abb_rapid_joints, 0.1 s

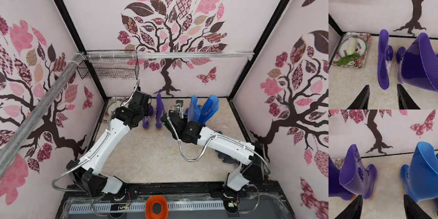R joints 59 94 88 -37 52 41, 329 -15 295, 91 -3 -41, -6 -100 -7, 61. L joints -30 83 90 -51 -26 -22, 369 184 315, 78 7 -62, 8 -100 -1, 43. Camera -123 60 882, 64 -1 -77, -2 -100 0
T_ROB_R: MoveAbsJ [58.5,94.1,88.3,-36.6,52.3,40.6], vmax, fine, tool0;
T_ROB_R: g_MoveTo 61.5;
T_ROB_L: MoveAbsJ [-29.9,83.1,90.0,-51.3,-25.9,-21.8], vmax, fine, tool0;
T_ROB_L: g_MoveTo 43.4;

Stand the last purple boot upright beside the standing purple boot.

T_ROB_R: g_MoveTo 61.8;
T_ROB_L: MoveAbsJ [-29.8,83.0,90.1,-51.2,-25.7,-21.8], vmax, fine, tool0;
T_ROB_L: g_MoveTo 43.1;
